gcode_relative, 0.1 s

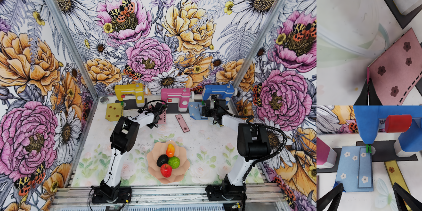R 497 -312 104, 75 -3 -66, -5 -100 -1, 94. L 460 108 24, 46 15 -88, 75 -60 28, 3. Camera -136 68 912, 64 -2 -76, -2 -100 0

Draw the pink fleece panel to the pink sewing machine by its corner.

T1 G91 G1 X0.0 Y0.0 Z0.0 A0.0 B0.0 C0.0 S94.1
T2 G91 G1 X0.1 Y0.3 Z-0.4 A0.0 B0.0 C0.0 S0.0
